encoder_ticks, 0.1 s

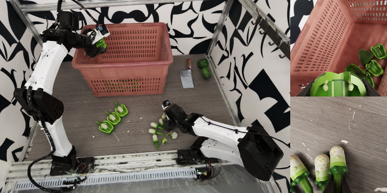R joints 39 56 18 -22 10 17, 191 -186 37, 49 18 -85, 34 -94 0, 11. L joints -11 112 126 -54 20 55, 484 133 340, 60 -50 -63, -80 -37 -46, 66. Camera -186 -45 841, 57 -3 -82, -7 -100 -2
2497,2681,2250,1802,2159,2236,11,1918,3318,3478,1431,2272,2671,66

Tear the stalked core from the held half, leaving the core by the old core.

2510,2693,2222,1804,2167,2261,26,1918,3317,3476,1432,2272,2671,94
